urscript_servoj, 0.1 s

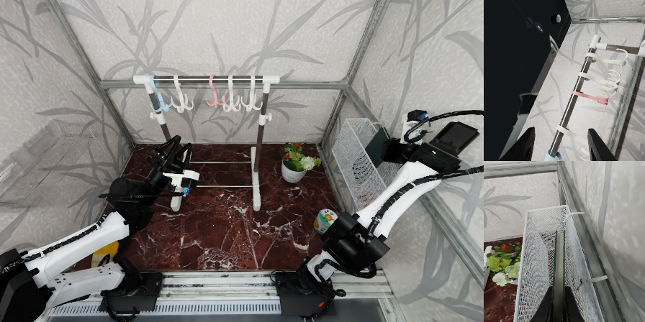R joints -54 87 107 -58 -40 -23, 309 -547 412, 88 -11 -47, -15 -99 -5, 10. L joints -37 61 39 55 3 85, 268 87 455, 63 -56 54, 38 -38 -84, 49. Camera -147 -76 843, 67 -1 -74, -1 -100 1
servoj([-0.9400, 1.5227, 1.8669, -1.0084, -0.7004, -0.4093]) # right
rq_move(228) # right
servoj([-0.6454, 1.0670, 0.6749, 0.9572, 0.0557, 1.4914]) # left
rq_move(121) # left

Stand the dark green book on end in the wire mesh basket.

servoj([-0.9265, 1.4985, 1.8163, -0.9868, -0.6930, -0.4123]) # right
rq_move(255) # right
rq_move(117) # left
